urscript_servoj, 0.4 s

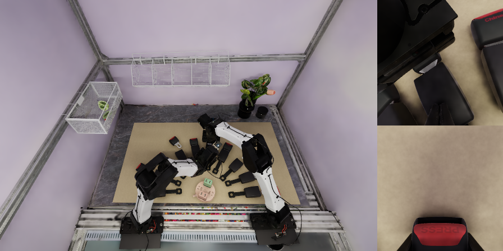R joints 33 135 111 -52 12 40, 449 -61 26, 31 -6 -95, -17 -98 0, 50. L joints -51 113 60 11 -24 8, 354 -37 43, 73 -28 -62, -58 -73 -36, 0. Camera -111 69 912, 61 0 -79, -3 -100 -2
servoj([0.5693, 2.3494, 1.9317, -0.9114, 0.2172, 0.7017]) # right
rq_move(118) # right
servoj([-0.8903, 1.9745, 1.0548, 0.1895, -0.4225, 0.1344]) # left
rq_move(255) # left

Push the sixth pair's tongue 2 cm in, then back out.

servoj([0.4858, 2.5791, 2.3508, -1.1072, 0.1973, 0.6216]) # right
rq_move(162) # right
servoj([-0.8890, 1.9972, 1.0396, 0.1313, -0.4083, 0.1329]) # left
